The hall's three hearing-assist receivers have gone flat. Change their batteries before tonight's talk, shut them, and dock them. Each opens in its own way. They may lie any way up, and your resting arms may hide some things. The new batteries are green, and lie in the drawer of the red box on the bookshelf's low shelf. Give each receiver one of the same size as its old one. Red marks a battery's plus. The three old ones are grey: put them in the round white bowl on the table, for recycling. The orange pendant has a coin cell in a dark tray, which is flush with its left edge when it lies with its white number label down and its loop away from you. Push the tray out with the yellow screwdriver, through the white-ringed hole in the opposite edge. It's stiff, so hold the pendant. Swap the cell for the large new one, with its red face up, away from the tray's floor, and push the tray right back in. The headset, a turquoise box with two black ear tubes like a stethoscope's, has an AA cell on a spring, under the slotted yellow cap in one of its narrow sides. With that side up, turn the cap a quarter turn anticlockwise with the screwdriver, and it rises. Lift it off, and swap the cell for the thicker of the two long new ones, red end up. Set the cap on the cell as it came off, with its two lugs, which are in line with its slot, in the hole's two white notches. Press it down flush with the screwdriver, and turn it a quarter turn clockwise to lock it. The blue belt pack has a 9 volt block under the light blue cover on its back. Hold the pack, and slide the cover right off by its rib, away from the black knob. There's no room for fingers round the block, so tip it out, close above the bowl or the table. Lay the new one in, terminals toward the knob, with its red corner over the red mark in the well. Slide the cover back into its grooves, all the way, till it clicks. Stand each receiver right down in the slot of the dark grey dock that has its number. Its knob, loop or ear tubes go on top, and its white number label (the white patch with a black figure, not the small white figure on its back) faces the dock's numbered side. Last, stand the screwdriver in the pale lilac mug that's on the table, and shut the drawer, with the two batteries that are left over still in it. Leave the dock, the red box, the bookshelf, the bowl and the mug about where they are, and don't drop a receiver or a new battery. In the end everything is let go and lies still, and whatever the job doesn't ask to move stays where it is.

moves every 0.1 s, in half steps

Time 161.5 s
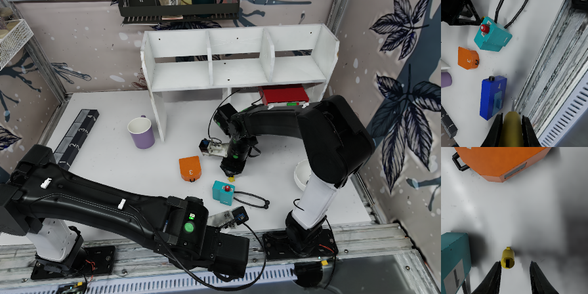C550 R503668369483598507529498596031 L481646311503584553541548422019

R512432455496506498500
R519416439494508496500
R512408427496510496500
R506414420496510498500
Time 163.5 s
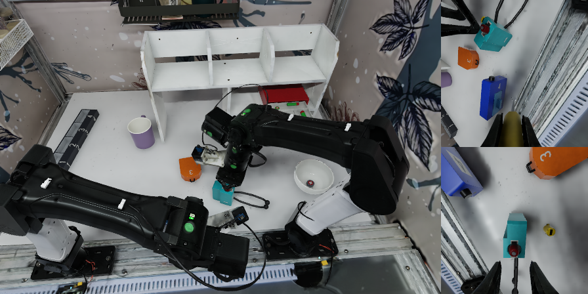C550 R501653347484599504530501595031 L481646311503584553541548422019

R504504496
hold
hold
hold
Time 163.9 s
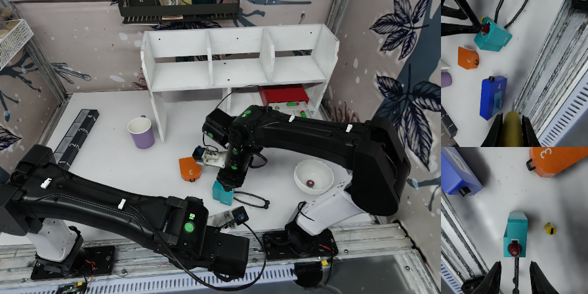C550 R501653347484599504531501595031 L481646311503584553541548422019

hold
R498510500
R498518500
R498522500498502500500
R496522502
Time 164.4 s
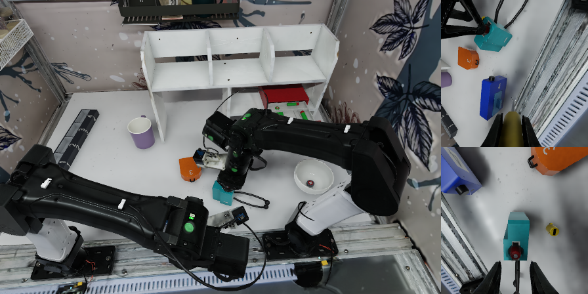C550 R501655346484599504531501595031 L481646311503584553541548422019

R494518504
R494520504500502500500
R496522504
R496524502498504498500
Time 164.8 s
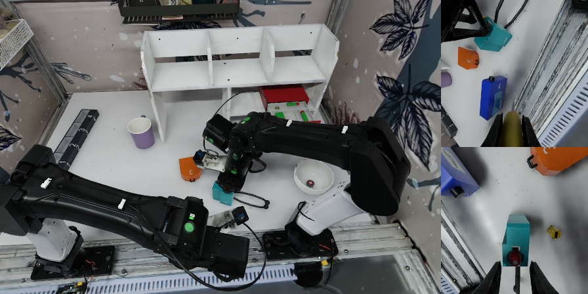C550 R501658347483599505532501595031 L481646311503584553541548422019

R496520502
R496514502
R498510502
R500508502
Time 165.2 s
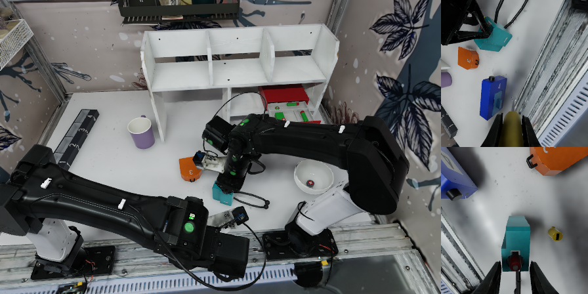C550 R500659347483598505533501594031 L481646311503584553541548422019

R500508500
R500506500
hold
hold
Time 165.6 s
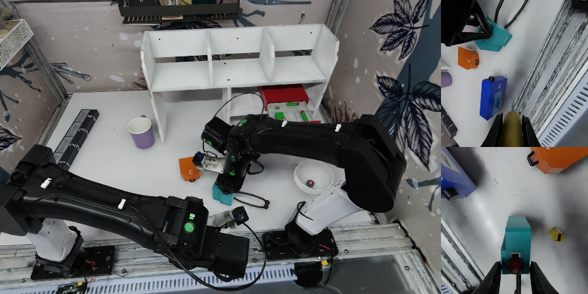C550 R500660347485599504533501594031 L481646311503584553541548422019

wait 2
R500496502502500502500
R500494502
R500494502
R500494500
R500494500502500502477
R500494500502500502477
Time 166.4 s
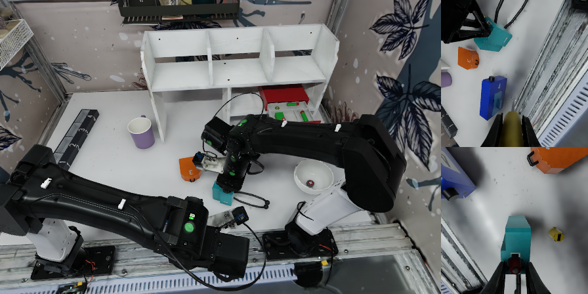C550 R500660347485599504533501594017 L481646311503584553541548422019

R500494500502500502488
R500494500
R500496500
hold
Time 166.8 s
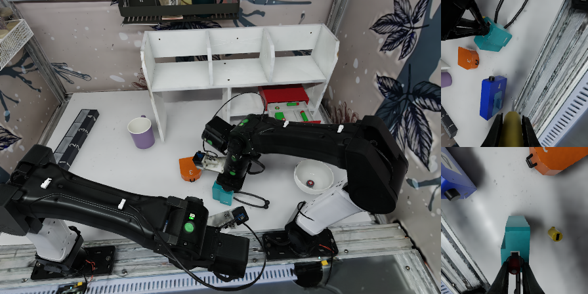C550 R500659347484599505533501594013 L481646311503584553541548422019

R500500500500500500505
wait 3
R500480500
R500462500
R500444500
R498432502
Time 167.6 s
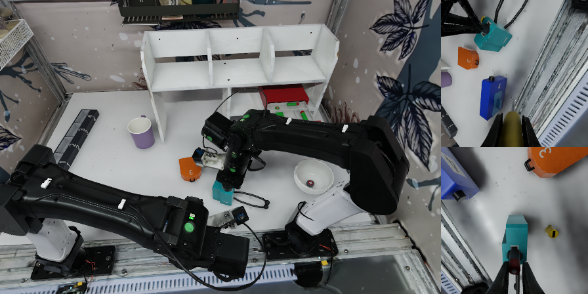C550 R500656347484599505533501594013 L481646311503584553541548422019

R502432498498500498500
R504434496
R518452499
R532472500498502494500
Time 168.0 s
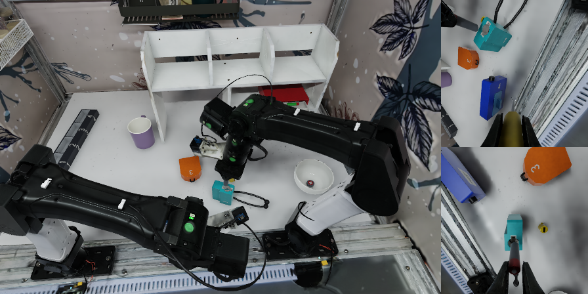C550 R500645348482598506534500594013 L481646311503584553541548422019

R562484503500504494500
R582482510504506496500
R586484511504504496500
R590488507504500494500
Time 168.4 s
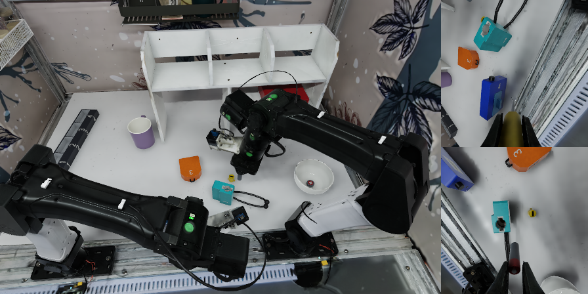C550 R509642350482598510539497592013 L481646311503584553541548422019

R590492507502498492500
R586494507500498492500
R586492505500496492500
R584494503500494494500
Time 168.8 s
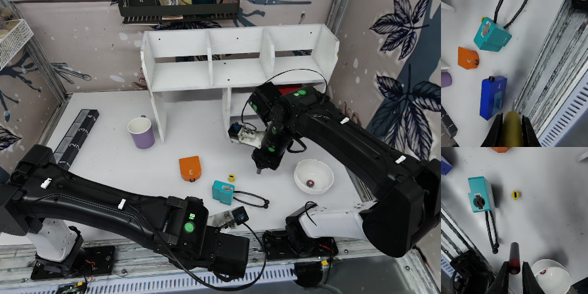C550 R525639353485598516545492589013 L481646311503584553541548422019

R580494500500494496500
R578492498500492498500
R576492498500490498500
R568492500500490500500
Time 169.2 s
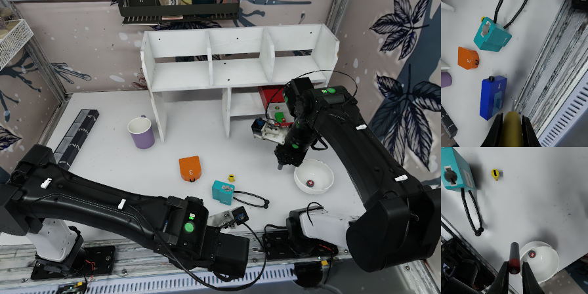C550 R538638355488597519550489586013 L481646311503584553541548422019

R568496504500490502500
R568500508500490506500
R558500509500490506500
R553514513497492510500
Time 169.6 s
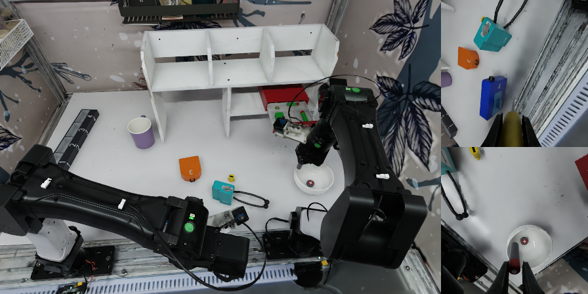C550 R553639356490598519554489583013 L481646311503584553541548422019

R549522517497494514500
R549528519497498516500
R529522516499494512500
R517522515499494512500
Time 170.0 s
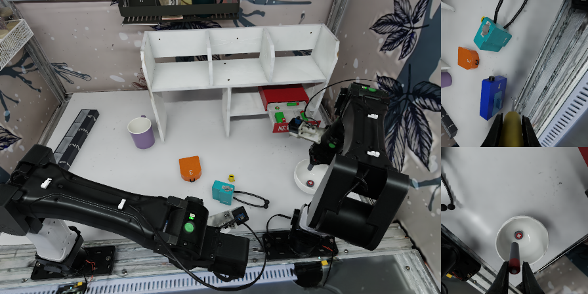C550 R562642357487598517558493581013 L481646311503584553541548422019

R513522511499496512500
R518526509495500514500
R518524509495502512500
R512520509497500512500
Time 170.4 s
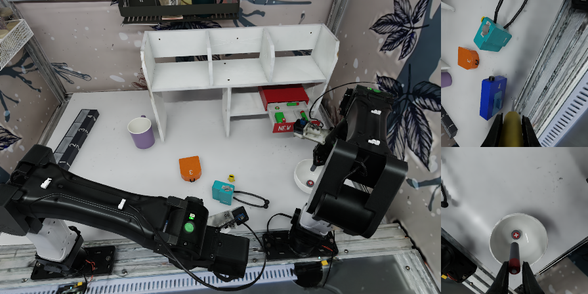C550 R566645359485598516559496581013 L481646311503584553541548422019

R508516506499500512500
R508516504499500512500
R506516504497500512500
R506518504497500512500
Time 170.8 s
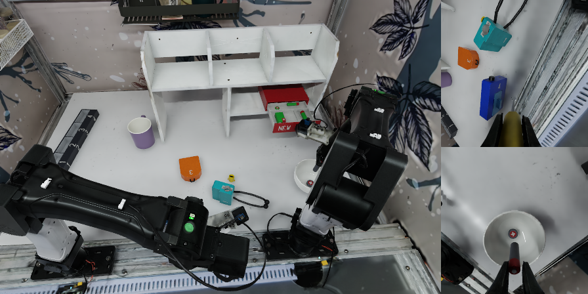C550 R569647360484597515561498579013 L481646311503584553541548422019

R502516504497498510500
R498512502497498510500
R494508500497498510500
R492506500497498510500
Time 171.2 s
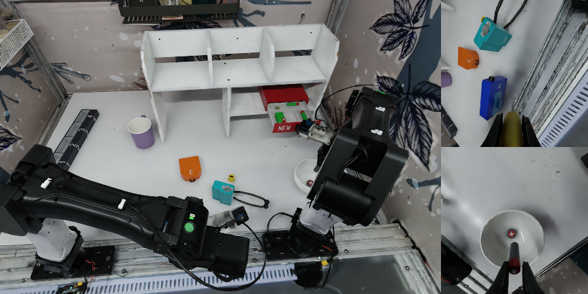C550 R570648360483597515561498579013 L481646311503584553541548422019

R492506500498498508500
R492506500500498508500
R492504498500498508500
R494502498500498506500
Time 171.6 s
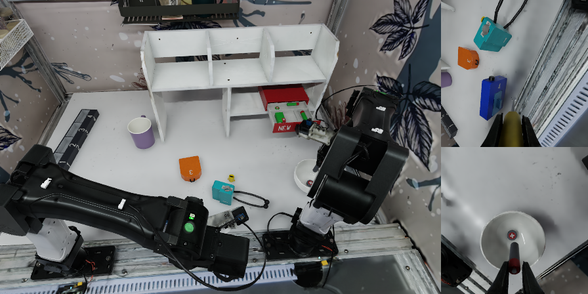C550 R569648360481597515560500580013 L481646311503584553541548422019

R496502498
R496502496
R498500496
R498500496
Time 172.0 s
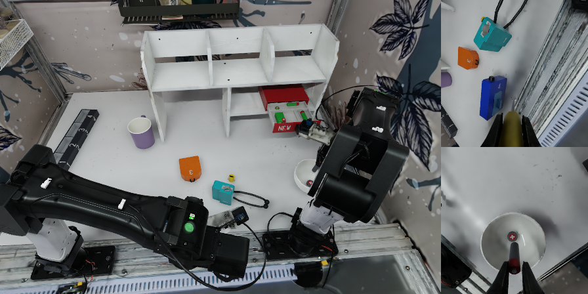C550 R569649361479597515560500580013 L481646311503584553541548422019

R498500496
hold
hold
hold
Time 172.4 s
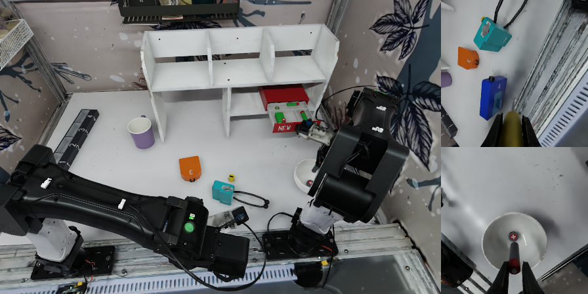C550 R569649360479597515560501580013 L481646311503584553541548422019

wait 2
R498530500
R496560500
R498556502
R507552514506500494500
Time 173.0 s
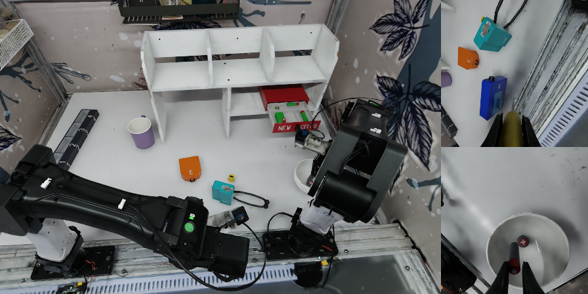C550 R566656357476597510560506580013 L481646311503584553541548422019

R515548523510500493500
R513538521508500494500
R513522521506500494500
R513504523508502492514
